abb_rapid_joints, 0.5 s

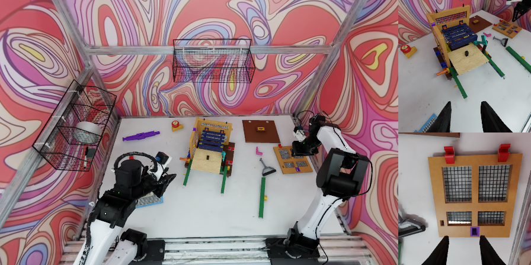R joints -19 115 92 -60 -4 -21, 392 -429 92, 15 3 -99, 2 -100 -3, 38. L joints -18 39 45 -40 21 13, 215 171 258, 64 -57 -52, -66 -75 1, 34. Camera -119 63 905, 63 -1 -77, -2 -100 -1
T_ROB_R: MoveAbsJ [-18.9,114.6,92.1,-60.1,-4.2,-20.6], vmax, fine, tool0;
T_ROB_R: g_MoveTo 37.6;
T_ROB_L: MoveAbsJ [-17.6,38.9,45.4,-40.1,21.0,13.2], vmax, fine, tool0;
T_ROB_L: g_MoveTo 33.5;

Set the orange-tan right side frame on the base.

T_ROB_R: MoveAbsJ [-19.9,121.7,101.5,-69.7,0.4,-23.0], vmax, fine, tool0;
T_ROB_R: g_MoveTo 36.5;
T_ROB_L: g_MoveTo 34.2;
